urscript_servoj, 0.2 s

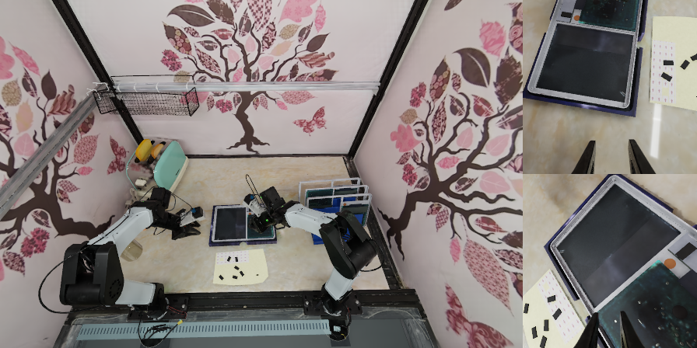R joints 34 97 55 -17 -27 -3, 279 -19 76, 12 63 -77, 74 -57 -35, 19. L joints -1 82 50 -49 37 74, 253 196 100, 11 -60 -79, -98 -19 1, 29. Camera -127 -62 892, 64 0 -77, -2 -100 -1
servoj([0.5969, 1.6937, 0.9631, -0.2931, -0.4714, -0.0575]) # right
rq_move(202) # right
servoj([-0.0112, 1.4388, 0.8742, -0.8490, 0.6495, 1.2999]) # left
rq_move(174) # left

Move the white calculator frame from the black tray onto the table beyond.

servoj([0.5542, 1.7772, 1.0941, -0.3089, -0.5876, -0.2753]) # right
rq_move(204) # right
servoj([0.1413, 1.3456, 0.8355, -1.0429, 0.6540, 1.5141]) # left
rq_move(175) # left
